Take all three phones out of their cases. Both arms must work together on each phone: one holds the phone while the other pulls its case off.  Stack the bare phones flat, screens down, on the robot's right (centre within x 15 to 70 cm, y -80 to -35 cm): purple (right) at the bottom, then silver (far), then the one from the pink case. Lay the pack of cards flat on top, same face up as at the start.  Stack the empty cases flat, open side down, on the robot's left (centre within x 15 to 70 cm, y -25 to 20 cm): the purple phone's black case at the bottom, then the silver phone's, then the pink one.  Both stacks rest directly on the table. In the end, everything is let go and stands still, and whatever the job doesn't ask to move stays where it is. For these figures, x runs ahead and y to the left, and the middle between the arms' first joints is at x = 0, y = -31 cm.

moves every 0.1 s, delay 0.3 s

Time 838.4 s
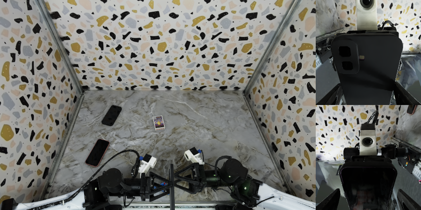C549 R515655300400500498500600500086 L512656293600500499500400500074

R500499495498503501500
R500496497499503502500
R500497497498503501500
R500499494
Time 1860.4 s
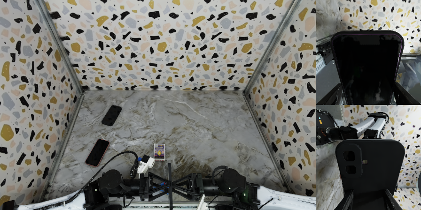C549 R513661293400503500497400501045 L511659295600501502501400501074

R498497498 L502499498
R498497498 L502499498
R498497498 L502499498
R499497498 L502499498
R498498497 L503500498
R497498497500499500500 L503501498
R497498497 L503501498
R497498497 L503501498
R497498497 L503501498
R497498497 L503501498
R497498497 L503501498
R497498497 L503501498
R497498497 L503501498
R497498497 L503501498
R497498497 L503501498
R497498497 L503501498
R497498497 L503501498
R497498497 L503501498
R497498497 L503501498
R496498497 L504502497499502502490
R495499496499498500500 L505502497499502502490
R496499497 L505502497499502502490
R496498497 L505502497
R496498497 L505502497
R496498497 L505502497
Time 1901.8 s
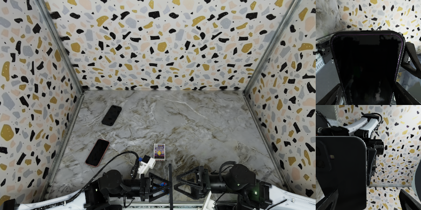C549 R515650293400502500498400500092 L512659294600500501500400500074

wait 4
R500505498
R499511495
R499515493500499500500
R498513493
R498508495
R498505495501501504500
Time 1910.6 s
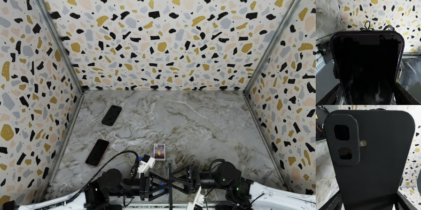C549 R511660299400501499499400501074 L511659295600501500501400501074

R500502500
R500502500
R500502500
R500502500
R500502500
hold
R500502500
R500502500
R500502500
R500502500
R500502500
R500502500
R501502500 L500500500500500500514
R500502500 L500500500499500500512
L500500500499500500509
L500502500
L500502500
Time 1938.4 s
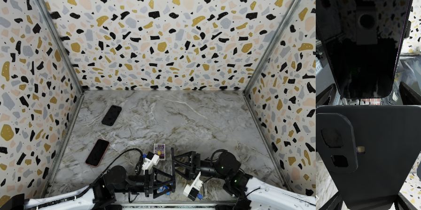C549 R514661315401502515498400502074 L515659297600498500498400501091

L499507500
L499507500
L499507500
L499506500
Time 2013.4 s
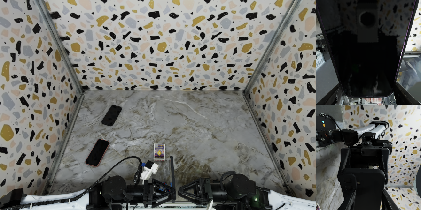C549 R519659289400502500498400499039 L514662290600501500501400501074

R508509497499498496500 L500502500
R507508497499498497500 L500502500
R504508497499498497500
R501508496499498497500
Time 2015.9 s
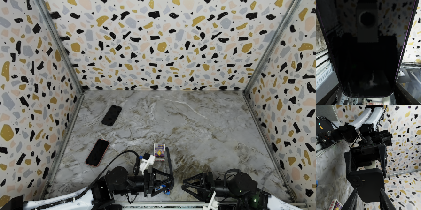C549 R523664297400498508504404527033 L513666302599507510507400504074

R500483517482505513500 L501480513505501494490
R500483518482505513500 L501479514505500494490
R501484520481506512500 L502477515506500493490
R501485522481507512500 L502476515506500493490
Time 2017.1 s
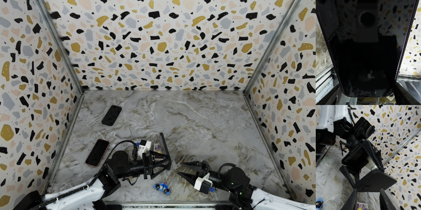C549 R521664312404490526526436573033 L511668321598507521506400508074

R498474526482509512500 L503480518507500495490
R499476527482509512500 L502481518507499496490
R498480527481509510500 L502481518507499496490
R498483527481509509500 L502480518508499496490
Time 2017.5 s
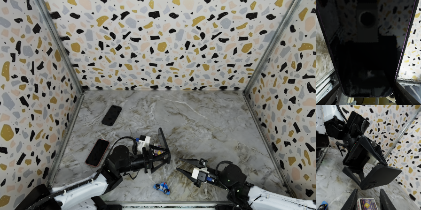C549 R521665318406493533533453582033 L511667328597507524505400508074

R497484527481509508500 L502481519508499496490
R498485526481508507500 L502482518507499496490
R498488524483508506500 L502482515507500496490
R499489521485507506500 L502481512507501496490
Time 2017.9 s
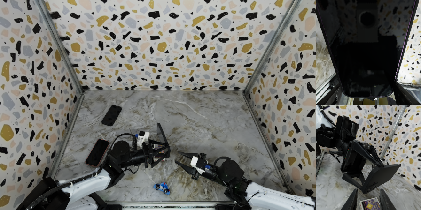C549 R520662324409493540541471587033 L511667334596507528505400509074

R499490516490506505500 L503481508507501497490
R499490515491505504500 L503482507507501497490
R499487515492505504500 L503483507507501497490
R499485516492506504500 L503486509506501497490
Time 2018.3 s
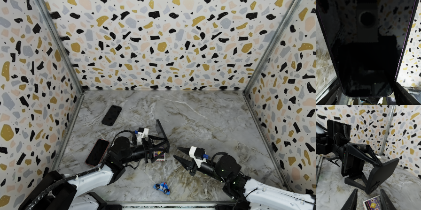C549 R519661328411498546545486588033 L510667339595506530504400508074

R499486517492506505500 L503486510506500498490
R499488515493505504500 L503485508507501497490
R499489513495505503500 L503483504507501497490
R500487510498504503500 L502485503507501497490
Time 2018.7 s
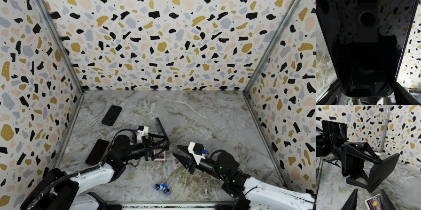C549 R518661331412501548547494588033 L510667341595506531503400508074

R500485509499504504500 L503485501506502498490
R500485508500503504500 L503485501506502498490
R500485508501503504500 L503485501506502498490
R500487507501503503500 L503486501506501498490
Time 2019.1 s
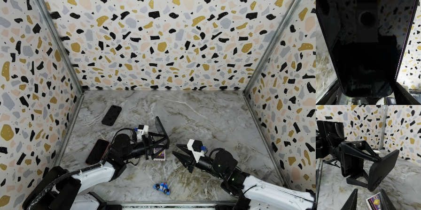C549 R518662332413503549549499587033 L510666343595505532503400508074

R501492505501502502500 L502488501505501498490
R501495502 L501492500504501499490
R500498501 L501495500
L500497500
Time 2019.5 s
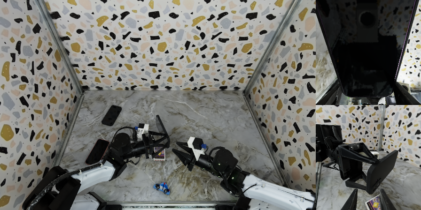C549 R518659334414502551551500586033 L511664343595504532502400505074

R500498500
R500497499
R500497499
R500497499
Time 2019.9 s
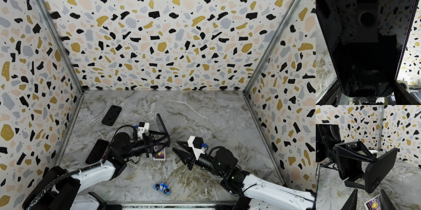C549 R518659334414502552552501586033 L511663343595502531501400502074

R500497499
R500497499
R500497499
R500498499
R496498502501500500493
R492498504500500500493
R489499507
R487502508
R489504507
R490503506
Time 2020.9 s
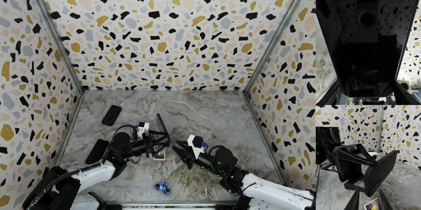C549 R517658335414500552552500586027 L511663343595502531501400502074

R491502504
R490501504
R490502503
R490503504
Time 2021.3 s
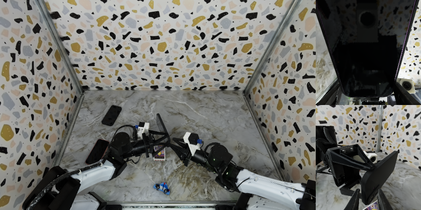C549 R514658338415501552552500585027 L511663343595502531501400502074

R493503502
R495503501
R497503499
R497504499
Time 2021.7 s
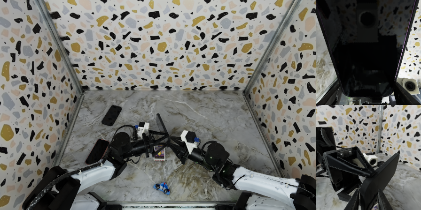C549 R512658340415500552552500585027 L511663343595502531501400502074

R497505499
R497505498
R498505499
R499503500
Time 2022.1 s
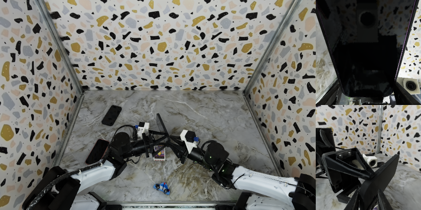C549 R512657340415500552552500585027 L511662343595502531501400502074

R500502500
hold
hold
hold
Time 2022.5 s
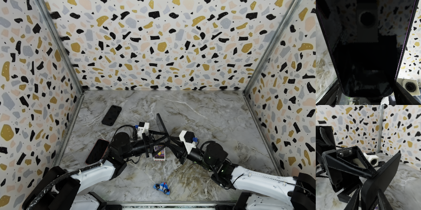C549 R511658340415501552552500585027 L511662343595502531501400502074

R500501500500500500495
R500501500500500500495
R500501500500500500495
R500501500500500500495
R500501500500500500495
R500501500500500500495
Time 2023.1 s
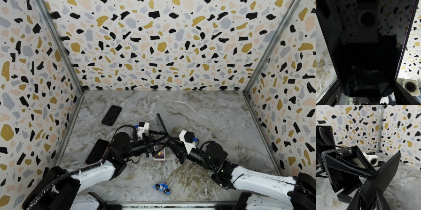C549 R511658340415501552552500585023 L511662343595502531501400502074

R501501500500500500495
R501500500500500500495
R501501500500500500508
hold
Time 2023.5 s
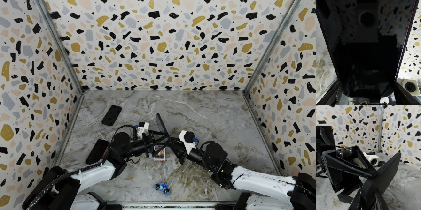C549 R511658340415501552552501585020 L511662343595502531501400502074

hold
hold
R500501499501500500514
R500501499501499500506
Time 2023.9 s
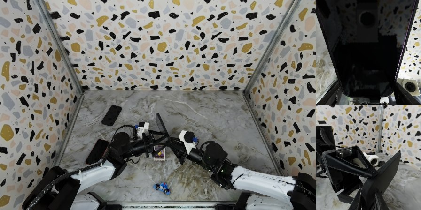C549 R511658340415501552552501585019 L511662343595502531501400502074

hold
R500504499
R500505499
R500505499
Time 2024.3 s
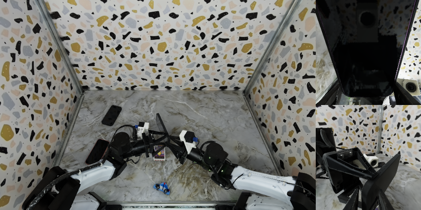C549 R511657340415499552552501585028 L511662343595502531501400502074

R500504499
R500504499
R500503499
R500502499
hold
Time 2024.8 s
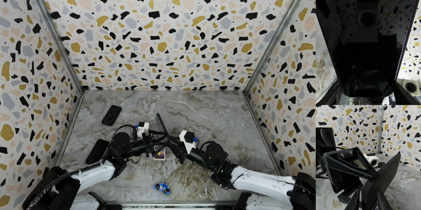C549 R511658340415499552552500585026 L511662343595502531501400502074

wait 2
R501500500
R501500499
R502500498
R503501497
R503500497
R502499498
R501497499
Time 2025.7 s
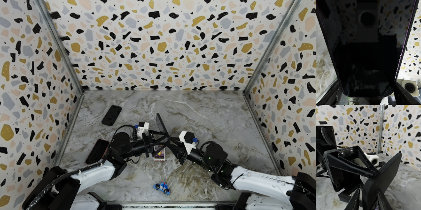C549 R511658339414500552552500586026 L511662343595502531501400502074

R501498499
R501498499
R501498499
hold
hold
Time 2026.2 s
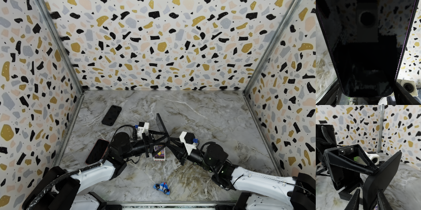C549 R511659339414500552552500586026 L511662343595502531501400502074

hold
hold
hold
hold
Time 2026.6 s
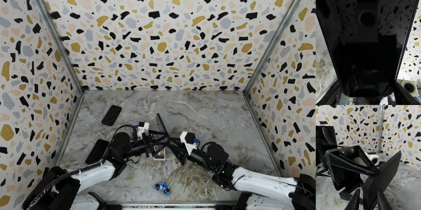C549 R511658339414500552552500586026 L511662343595502531501400502074

R500500500500501500495
R500500500500500500495
R500500501500501500495
R500500501500501500495
R500500501500500500495
R500500500500500500495
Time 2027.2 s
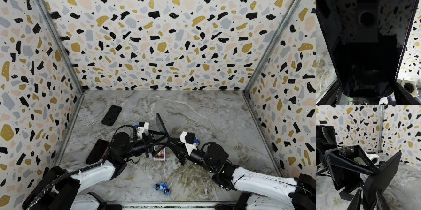C549 R511658339414500552552500586022 L511662343595502531501400502074

R500500500500500500495
R500499500500500500495
R500500501500500500495
R500500501500500500508
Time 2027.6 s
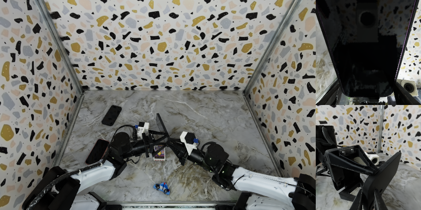C549 R511658339414500552552500586017 L511662343595502531501400502074

hold
hold
hold
hold
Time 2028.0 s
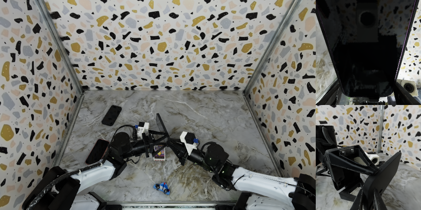C549 R511658339414500552552500586016 L511662343595502531501400502074

R500500500500500500490
hold
R500499500500500500486
R500500500500500500487
R500500500500500500487
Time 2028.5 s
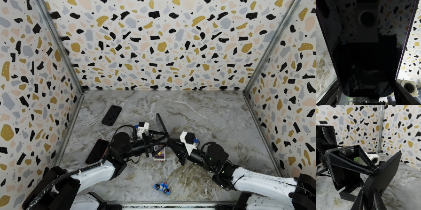C549 R511658339414500552552501586014 L511662343595502531501400502074

R500499500
R500499500
R500500500
R500500500
R500500500500499500490
R500499500500497500490
R499500499500496499490
R500500500500495499490
R499499500500495500490
R499499500500496500490
hold
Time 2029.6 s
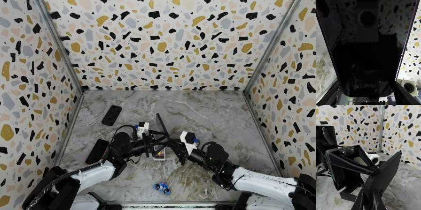C549 R511658339414500551551501586014 L511662343595502531501400502074

hold
hold
hold
hold
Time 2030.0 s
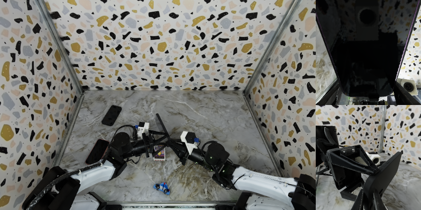C549 R512658339413500549549501587014 L511662343595502531501400502074

hold
hold
hold
hold
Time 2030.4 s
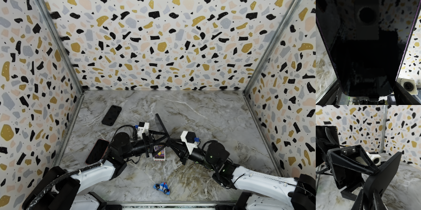C549 R512658339412501548548501588014 L511662343595502531501400502074

hold
R499500499501498500490
R500500499501497500490
R500500499501496500490
R500500499501495500490
R500500499501496500490
R499499498501497500490
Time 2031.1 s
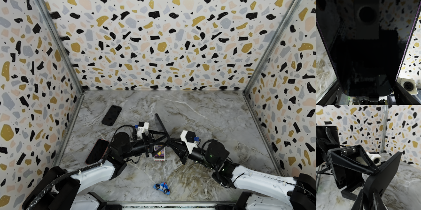C549 R511658339412501547547501588014 L511662343595502531501400502074

L501501498
hold
hold
hold
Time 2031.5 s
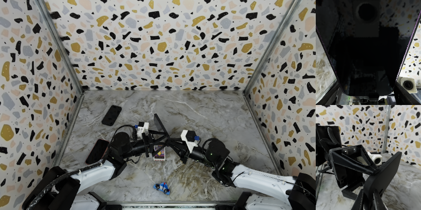C549 R511658339410501544544501590014 L510662344595502532501400502074

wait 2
R500499499501498500490
R499499499501496500490
R499500499501495500490
R499499498501494500490
R499499498501496500490
R499500498
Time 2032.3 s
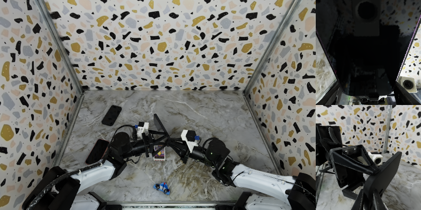C549 R512658339409501542542501591014 L510662344595502532501400502074

R499499498
R499499498
R499500498
R499500498
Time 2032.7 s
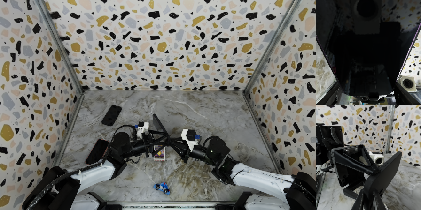C549 R512658339408500540540501592014 L510662344595502532501400502074

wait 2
R500500499500498500490
R500500499500496500490
R499500498500495500490
R499500498500494500490
R499500498500496500490
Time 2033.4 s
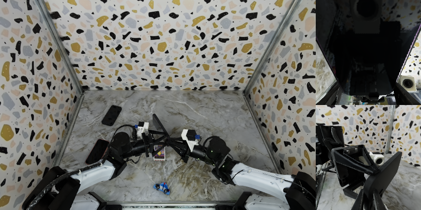C549 R512658339408500539539501592014 L510662344595502532501400501074

R499499498500497500490
R499499498
hold
hold
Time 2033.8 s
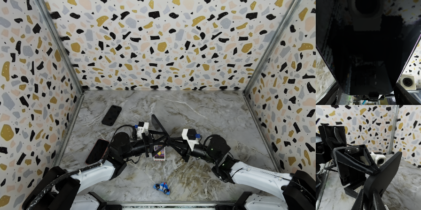C549 R512659339406500535535501594014 L510662344595502532501400501074

hold
R500499501500499500490
R500499501500497500490
R500499500499496500490
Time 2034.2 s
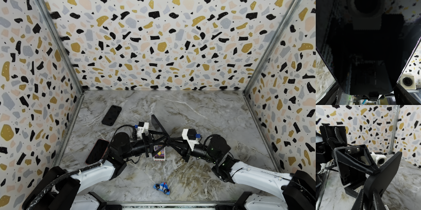C549 R512658339406500534534501594014 L510662343595502531501400501074

R499500499499495500490
R499500498500496500490
R499500498
hold
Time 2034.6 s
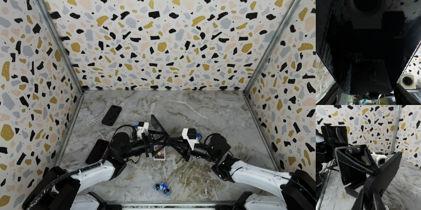C549 R512658339405500532532501595014 L510662344595501531501400501074

hold
hold
L500501500500497500490
L500501500499493500490
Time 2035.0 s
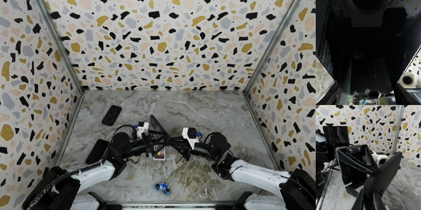C549 R512658339404500530530501596014 L510662344595501532501400502074

L500501501499490500490
L500500502499488500490
R500499503 L501500504499487500490
R500499503 L501500504499486501490
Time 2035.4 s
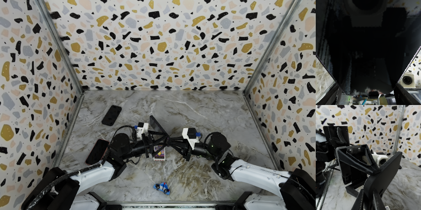C549 R512658339404501528528501596013 L510662343594501534501400501074

R500499502 L501500504499490501490
L501501504499493501490
L501501503500496500490
L501501503
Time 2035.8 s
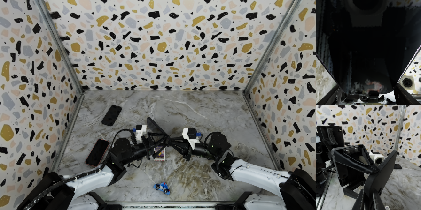C549 R512658339404501528528501596012 L510662343590501544501400501074

L501501503
L501500503
L501500502
L501500502
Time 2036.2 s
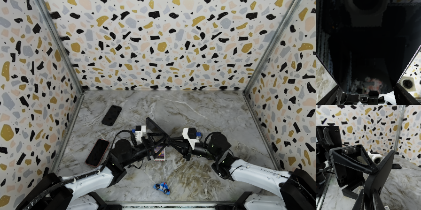C549 R512658339404501528528501596012 L510662343589501546501400501074

hold
hold
hold
hold
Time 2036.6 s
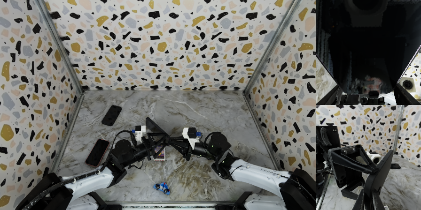C549 R512658340404501529529501596012 L510662344588501548501400501074

hold
R499493498501499498490 L501494500501501499490
R499488498502499496490 L501489500502501497490
R499482498504499494490 L501483499504501495490
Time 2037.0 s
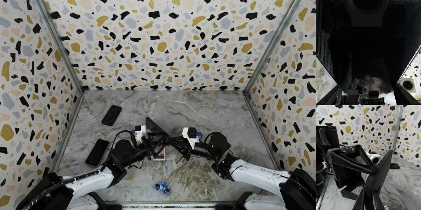C549 R512658340405501530530501595011 L510662344588501548500400501074

R499478497505499493490 L501478499505501493490
R499477497506499493490 L502477499506501493490
R499477497506499493490 L502477499506501493490
R499477497506498493490 L502477500506501493490
R500477498505499493490 L502476500506501493490
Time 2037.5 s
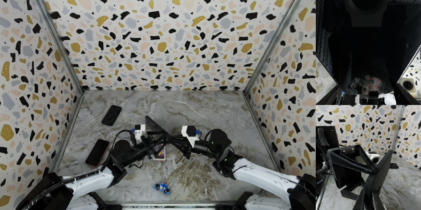C549 R512655340405505530530497595011 L510659344587495549495400499074

R500477497505499493490 L503476500506502493490
R501477497506499493490 L503475499506502494490
R501477497506499493490 L504475499506502494490
R501477496506499493490 L504475499506502494490
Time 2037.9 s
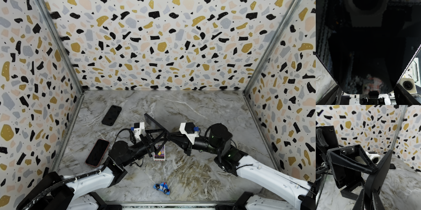C549 R511649340405511530529490595011 L509653344586486549488401494074

R501477496506499493490 L504476499506502494490
R501478496505499493490 L504476499506502494490
R501478496505499493490 L504476499506502494490
R502479496505499493490 L504476499506502494490
